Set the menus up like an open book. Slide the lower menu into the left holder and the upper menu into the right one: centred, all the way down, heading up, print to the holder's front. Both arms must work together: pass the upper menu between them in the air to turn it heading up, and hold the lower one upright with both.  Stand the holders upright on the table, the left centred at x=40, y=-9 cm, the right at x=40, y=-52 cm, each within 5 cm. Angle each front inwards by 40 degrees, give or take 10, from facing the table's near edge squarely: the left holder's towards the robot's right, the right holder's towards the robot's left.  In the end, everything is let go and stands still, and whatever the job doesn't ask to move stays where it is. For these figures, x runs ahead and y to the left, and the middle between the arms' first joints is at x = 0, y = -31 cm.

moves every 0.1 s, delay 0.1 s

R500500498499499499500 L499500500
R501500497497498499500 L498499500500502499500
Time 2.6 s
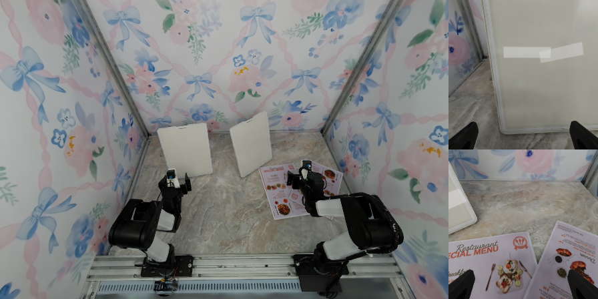C550 R587699376505540591600496496093 L433692368484517597599504515092

R501500493494495497500 L496499500500504498500
R502497490492493496500 L495498500500506497500
R503494486489489494500 L496497499500510496500
R502495483486486492500 L497496499500513495500
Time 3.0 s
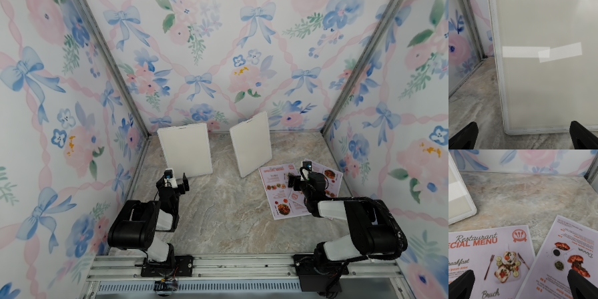C550 R587700374504545589600494499093 L431692368485518597599503514092

R500497481483484491500 L498497499500515494500
R499500478480482491500 L501498499500518494500
R498504475478481491500 L502498499499519493500
R499505472477481491500 L503495500500520493500
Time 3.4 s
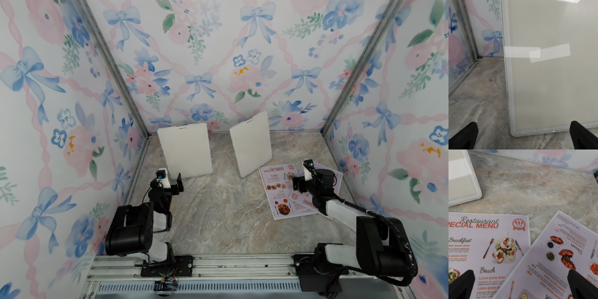C550 R589698370498555583599487511093 L426691367494518598600498506092

R498505470477480491500 L504492501501520493500
R498505469477480491500 L504489503502520493500
R498504469477480491494 L503490503502520493500
R498505468477480491494 L502492502501520493500
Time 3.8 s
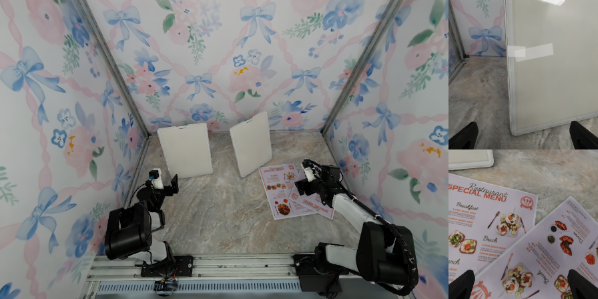C550 R591698364492572569594482530093 L423690367509518598599492493092

R499507467477480491486 L502495503500520493500
R500511465477481491489 L503496504500520492500
R501515464476481492481 L503496506500519492500
R502514464477481492486 L503497507499519492500
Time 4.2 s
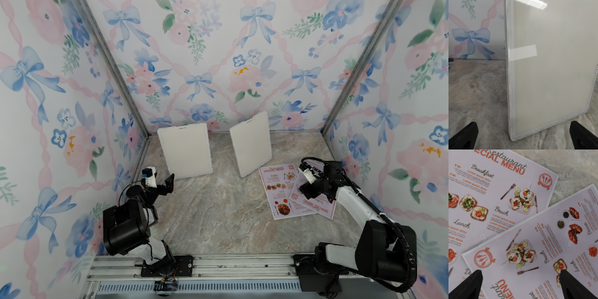C550 R591699356489586550584481552074 L420688368526515595596485476092

R504513466477482491480 L502496509500519493500
R504512466478482490486 L501496509500518493500
R505511466478482490480 L500498509499518493500
R505511467478483491487 L500498508499517493500
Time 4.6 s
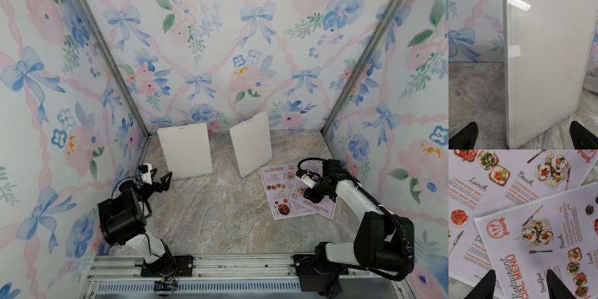C550 R592703348490595530572486568047 L418688371541513590590479462092

R504507474483487493493 L501498505499513494500
R503506478485488494490 L502499503499512494500
R501505480487489495490 L502500503499511494500
R501506482487490495495 L499499505499511495500
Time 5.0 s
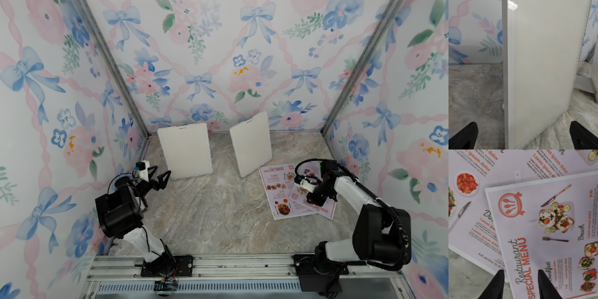C550 R594707342495599515563492577031 L417687374552510585584475452092

R500504485489492496500 L499499504499508496500
R500503487491493497500 L500498502499507496500
R500502488491494497500 L500500502499507496500
R500504488491494497500 L498500503498507496500
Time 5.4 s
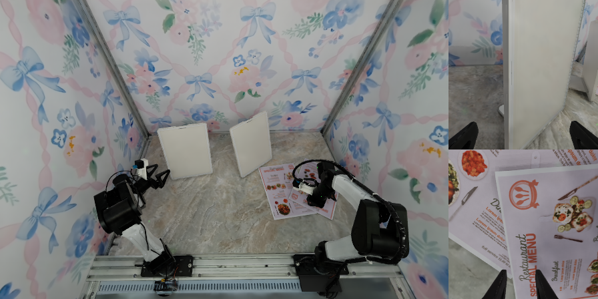C550 R595709340498600507558495582029 L417687375557509581580473446092

R499504489491494498495 L497500504498507496500
R499504490493495498495 L498499503499506497500
R499501491494496499500 L499501501499505497500
R498500492495497499500 L500502500499503497500
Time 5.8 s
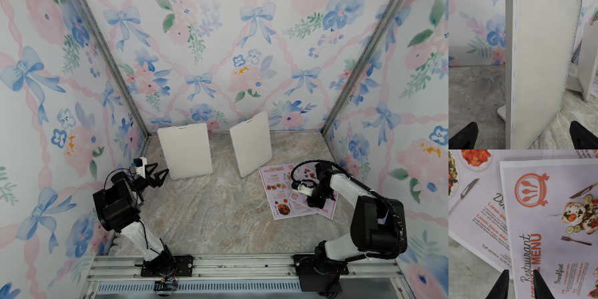C550 R595711339500600503554497584024 L416686376561508579577471443092

R498499492495498500500 L500501500499502498500
R498499492495498500500
R498499493495498500500
R498499493495498500500
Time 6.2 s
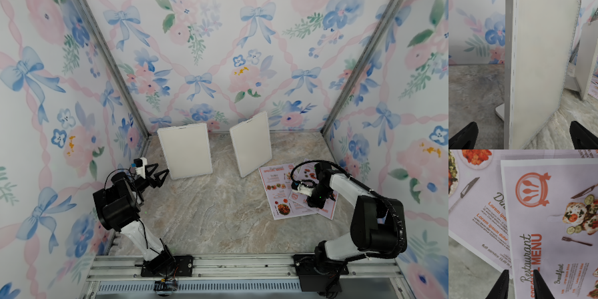C550 R595711339500600503554497584024 L416687376562507578576470442092

R498498494496498500500
R499498495
R500499496
R500499498
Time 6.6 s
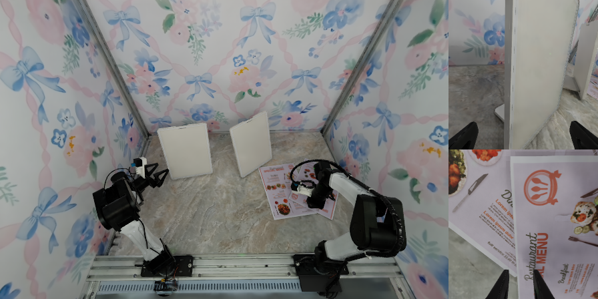C550 R595711337500600500553500585024 L416687376563507577575470441092

hold
hold
hold
hold
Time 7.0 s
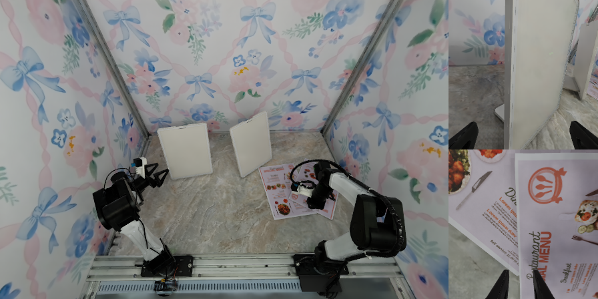C550 R595711337500600498552501585024 L416687376563507577575470441092

R500502501
R500505500
R500506500
R500509499
R500512497501500500500
R500512495
R500513496
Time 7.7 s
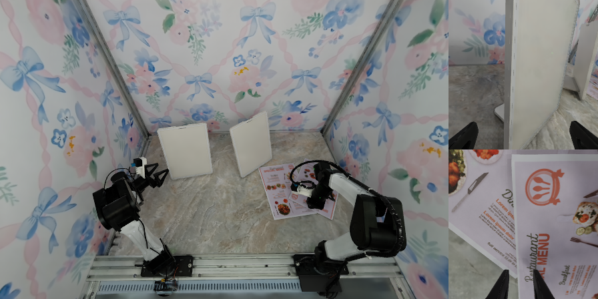C550 R595712337501600499552500585024 L416687376563507577575470441092

R501512498
R501512498
R500513497
R500515497
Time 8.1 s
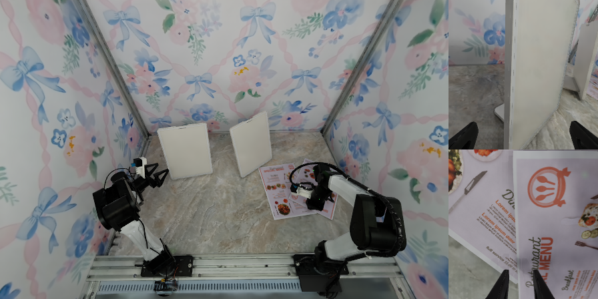C550 R595714337501600500552499586024 L416687376563507577575470441092

R500514497
R500514497
R500514497
R500514497
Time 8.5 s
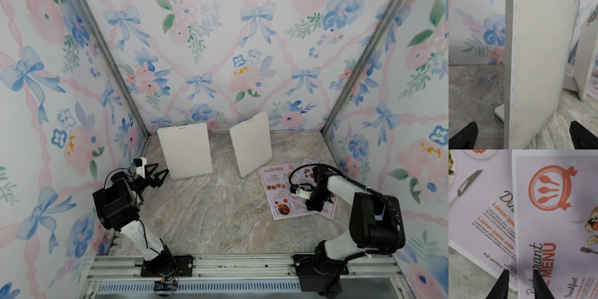C550 R595716337501600500552499586024 L416687376563507577575470441092

R500515497
R500515497
R500513497
R500500500
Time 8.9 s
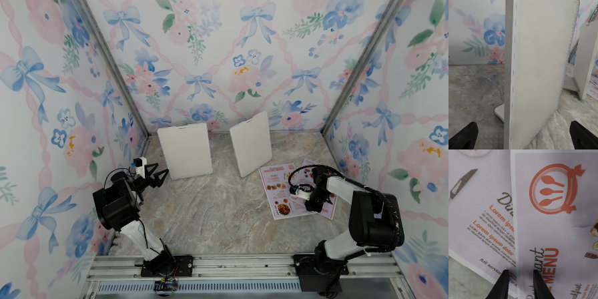C550 R595718337501600500552499586024 L416687376563507577575470441092

hold
hold
hold
R500502499
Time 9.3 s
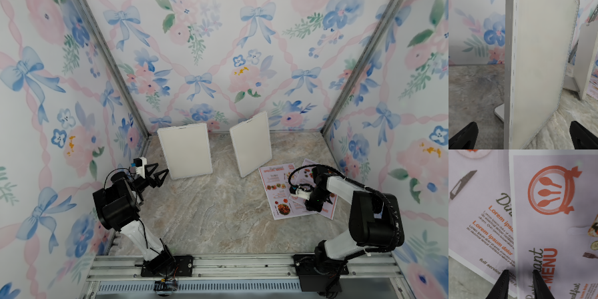C550 R595718337501600500552499586024 L416687376563507577575470441092

R500502499
R500502499
R500502499
hold
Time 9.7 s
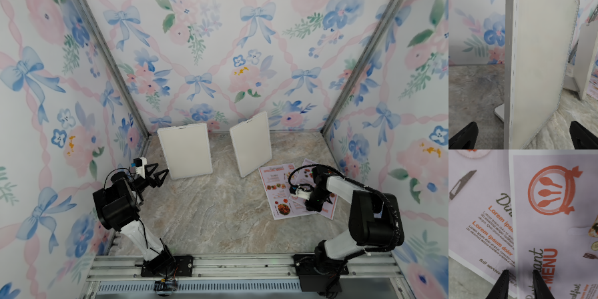C550 R595718337501600500552500586024 L416687376563507577575469441092

hold
hold
hold
hold
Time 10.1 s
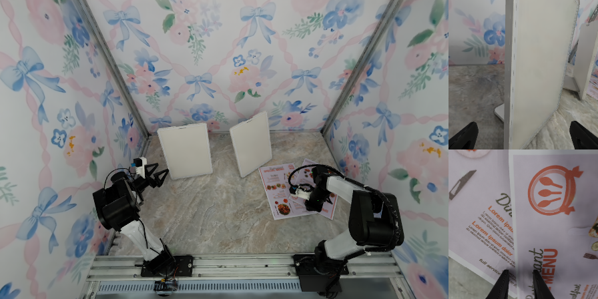C550 R595718337501600500552500586024 L416687376563507577575469441092

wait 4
L502501503500501500500
R500502499 L504501505500502500500
R500502499501500500476 L511503512500504500500
R499502499501499500476 L517505517500506500500
R499503497500499500491 L525507522499508500500
R500502499500500500493 L528508525500509500500
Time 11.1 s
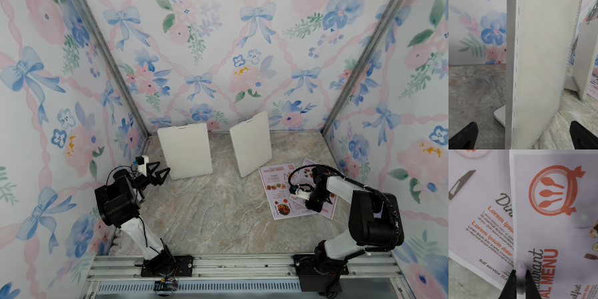C550 R595718337500600500552500586008 L418688380566507575572469438092

R500502499500500500493 L526508520500508500488
R500502499500500500493 L525509513499506500488
L521506499500504500474
L518504489501502501480
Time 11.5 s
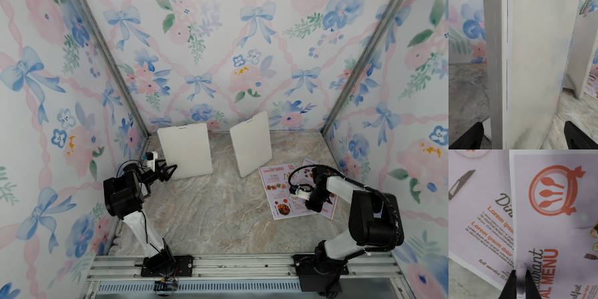C550 R595718337500600500552500586008 L425691386572508569567468433081

L516504480501501501474
L517503473501501500484
L515497478502502501491
L515492480504502501488
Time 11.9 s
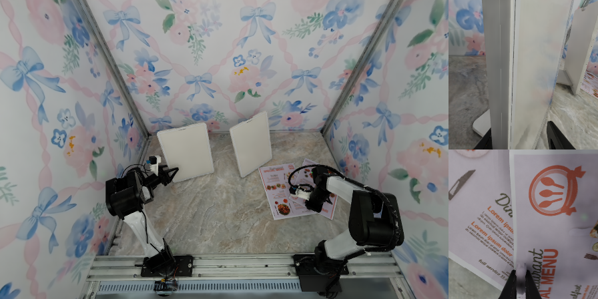C550 R595718337500600500552500586008 L430695381572509569567465434046

L515489482505503502488
L517490481504503502494
L515489486505503502500
L514490487505503502489
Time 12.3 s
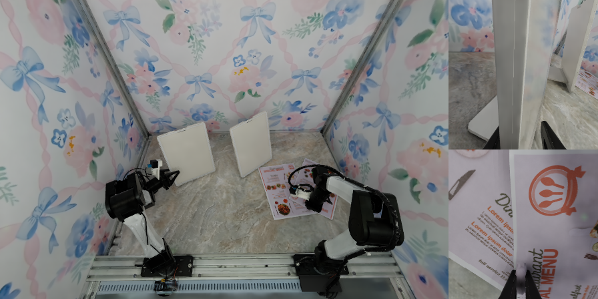C550 R595718337500600500552500586008 L432695377572509569567465435034

L514491488505503502489
L514491488504503501494
L515490488504503501500
L513491490504503501500
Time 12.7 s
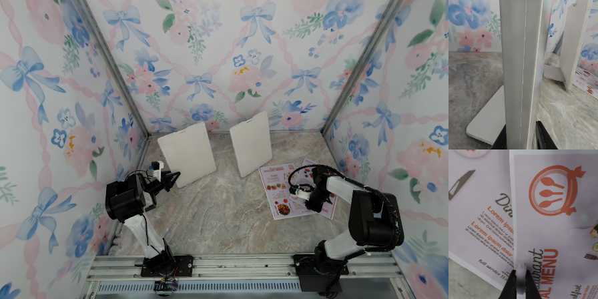C550 R595718337500600500552500586008 L434695374572509569567466434024

L512491491503502501488
L511492492503502501488
L509492494503502501488
L503494498503500501492
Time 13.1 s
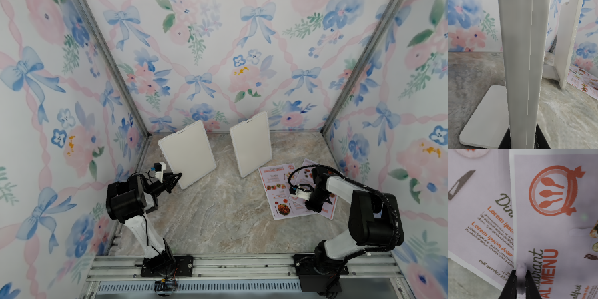C550 R595718337500600500552500586008 L437695372575508566564467431014

L500494500502499501487
L499494500502499501488
L499494500502499501488
L499494500
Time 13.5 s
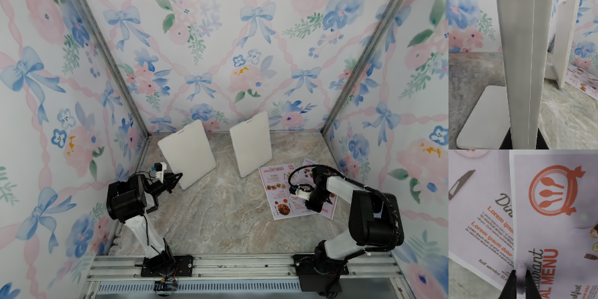C550 R595718337500600500552500586008 L438695372575508566564467431013

L499494500
L499494500
L499494500
L500495500
L500495500
L500495500
L500495500
L500496500
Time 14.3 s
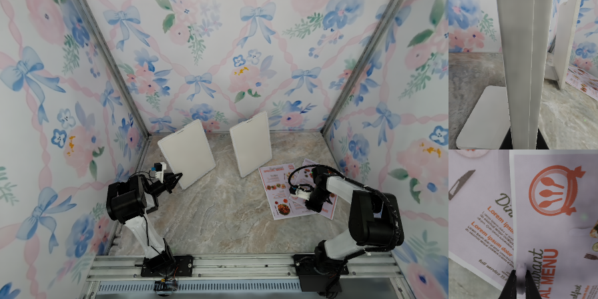C550 R595718337500600500552500586008 L438695372574508566565467431013

L500497501
L500497501
L500497501
L500497501
L500498501
L500498500
L500498501
L500498501
L500498501
L500498500
R500501499 L502498498
R500500499 L503498495
R500496500 L507497488
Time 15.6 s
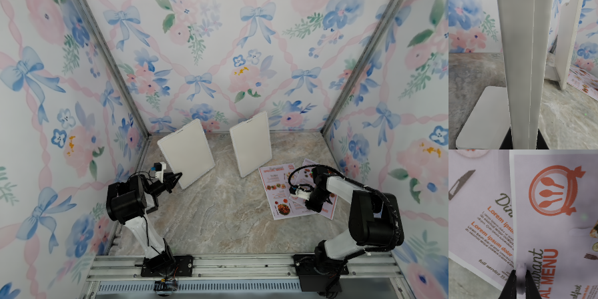C550 R595718337500600500552500586008 L437694372573508567566467432013

R499492500 L512497482
R498484501500502500493 L517496475
R496476502500503501493 L520496471
R494465504501506501493 L520496472
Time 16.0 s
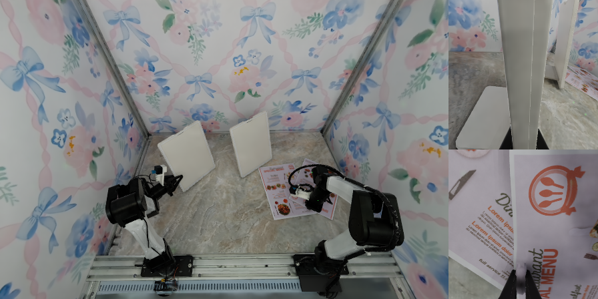C550 R595718337500600500552500586008 L439694368572508569567468434013

R492456507503507501493 L520497474502503500490
R489449509505509502493 L517498480502503500490
R487446507505510503493 L513498485502503500490
R488457503503509504493 L510498490502503500490
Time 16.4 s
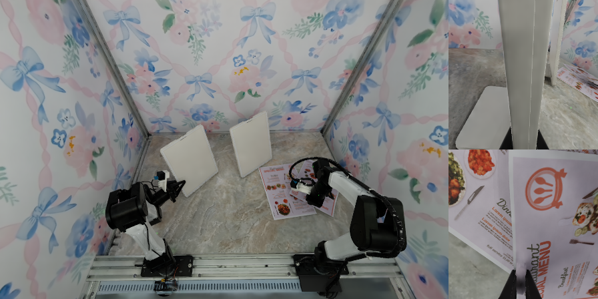C550 R593707340500600502557498582008 L443694361571509570568467434013

R486457502503510505493 L508498493502503500490
R485455502503511505493 L508499494502503500490
R484453504505511505493 L507499495502503500490
R482449506507512506493 L507499495502504500490
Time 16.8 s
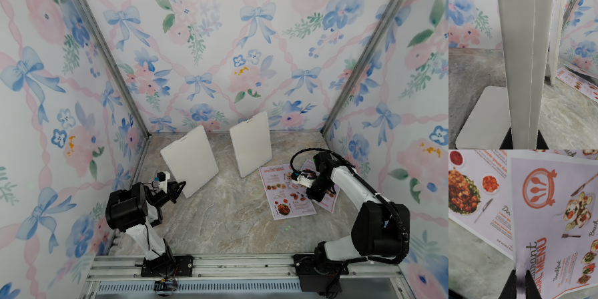C550 R590697342498600505564498577008 L444694360571508570568467435013

R481448504507513507493 L507499495502504500490
R481451504507513507493 L507499495502504501490
R479450505508514508493 L507499495502504501490
R478451504509515509493 L506499495502504501490
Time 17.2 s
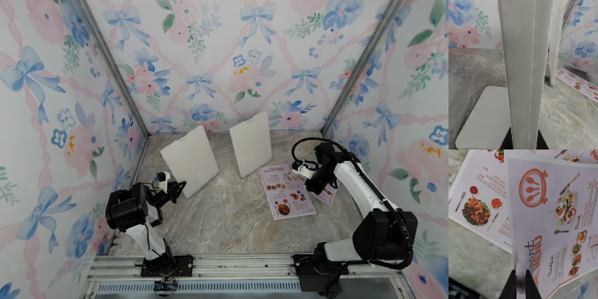C550 R586684345494599511572496569008 L444694360571508570568467435013

R479454504509514509493 L505499496502503500490
R476453505510515510493 L504499496502503500538
R474452505511516510493 L503499497502503500538
R476457505510514510493 L502502498499501499528
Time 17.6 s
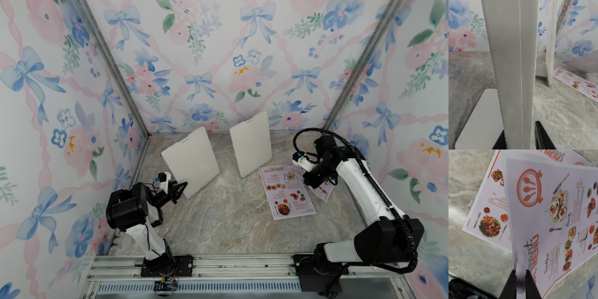C550 R581675346491598518580497560008 L445693359572507569567470432022

R475455505511516511493 L499510501492498498500
R473455506511518512493 L497513502490497497500
R476460506510515511493 L497513502490497497500
R473459506511517512493 L494510501491497497500
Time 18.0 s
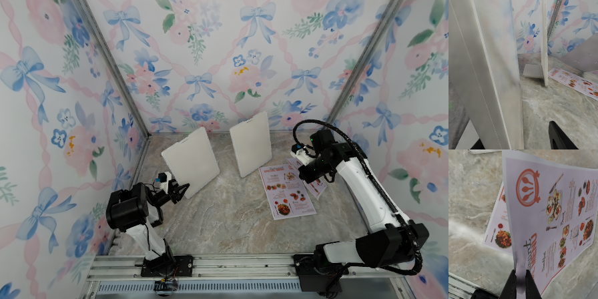C550 R572664348486595527588500547008 L446691358575505566565475428050

R472459506511520513493 L491505499493497498500
R466458506511522515493 L483496493496496499500
R467456508512524516493 L476487489498495500500
R470460509511525516493 L475480483499493502500
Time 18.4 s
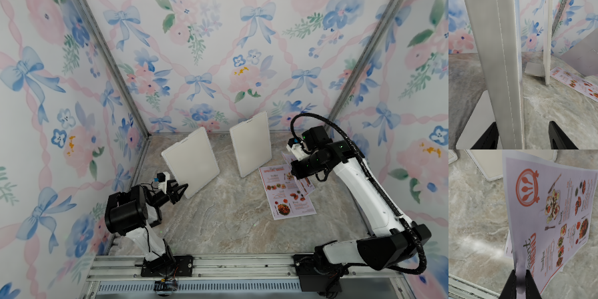C550 R563658349481593532593507536008 L445692358574506567566472430050

R472462510510526516493 L478478478498493502500
R480467510509522513493 L487487480496495500500
R481470510508521512493 L495489479495496499500
R481473511507521512493 L501487479495496498500
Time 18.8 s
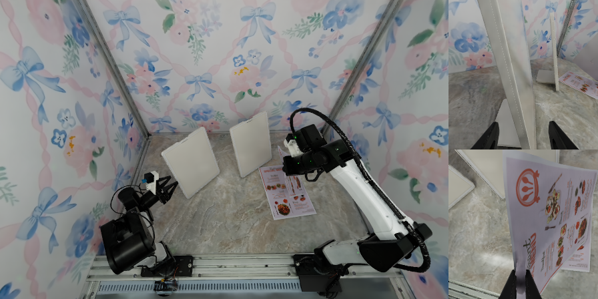C550 R552652349477589539597518516008 L435679353566506575575484436050

R480476510506519512493 L503483480497495499500
R480476511506518512493 L508479480499496499500
R481476510506519512493 L513483482497497498500
R479475510506519513493 L515481483497497497500
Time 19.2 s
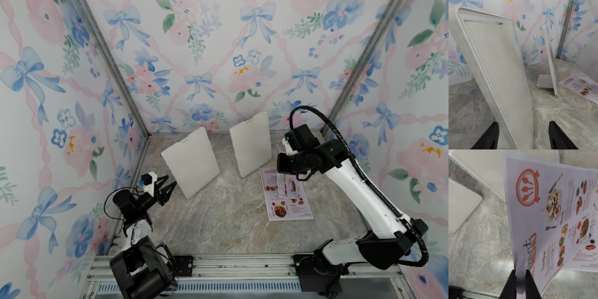C550 R547650349477588542597525502008 L436669348563504577577492437050

R479476510506519513493 L520481485496498497500
R479476510506519513493 L524482488495500496500
R479476510506519513493 L525482491494501495500
R479476510506519513493 L526482493495502495500
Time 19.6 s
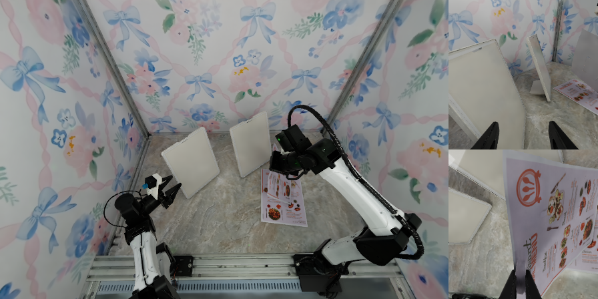C550 R540648349476587544594532487008 L444660342565502576576501435050

R480477510505519513493 L529485496494502495500
R480477510505519513493 L531485496494503496500
R486478510506516511493 L519489500494500496500
R486479509505515511493 L518489501495499497500
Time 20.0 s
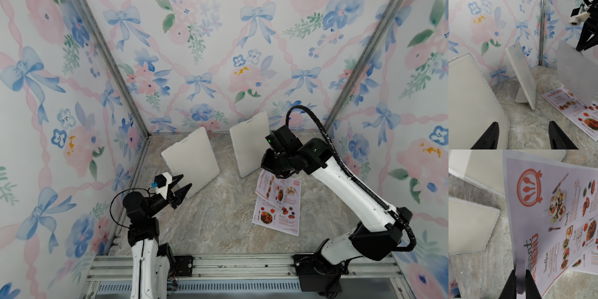C550 R532647349476585546587540472008 L458652337573500569569502427050

R485479509505516511493 L522489500494500497500
R481478508505517512493 L531484497496502498500
R485480507505514510493 L520486500497500498500
R484481507504516511493 L518487502497498499500
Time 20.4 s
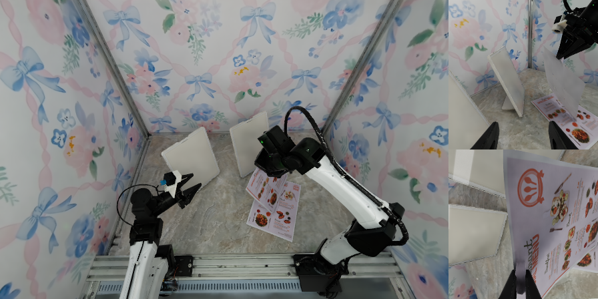C550 R528646350476584548581545462008 L467648335577500563563501423050

R481481508503518513493 L521488503496499499500
R482481507503516512493 L522487501497500499500
R480484506502518513493 L515490504497498499500
R479484506501521514493 L508495507497496500500
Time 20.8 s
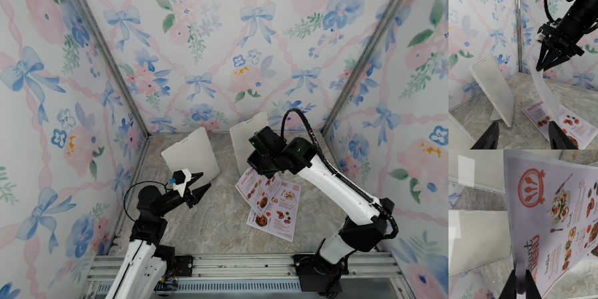C550 R522646350475584549572550451008 L477642333582499557557502418050

R484483506502517512493 L503497507496496500500
R485484505502517511493 L501499506497496500500
R488484505502516510493 L497500506497496500500
R488483505502514509493 L497501505497497500500
